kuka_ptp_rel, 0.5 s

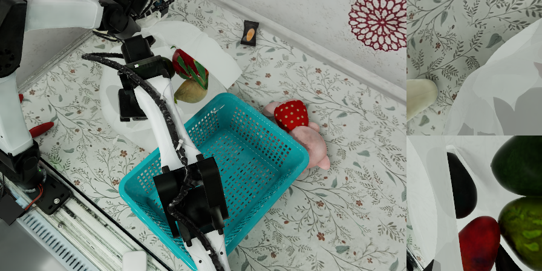R joints 59 150 145 -67 -14 13, 267 202 69, -3 38 -93, 74 -62 -27, 50. L joints 3 109 72 -26 -10 15, 447 351 66, 46 19 -87, -12 -96 -27, 3. Camera 7 -204 795, 38 30 -88, 62 -79 0

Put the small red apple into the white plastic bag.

R: PTP_REL {A1 0.06, A2 0.63, A3 -3.16, A4 4.16, A5 -0.10, A6 -0.07}
R: GRIP(26.3)
L: PTP_REL {A1 0.00, A2 0.00, A3 0.00, A4 -0.07, A5 0.13, A6 0.01}
L: GRIP(0.0)
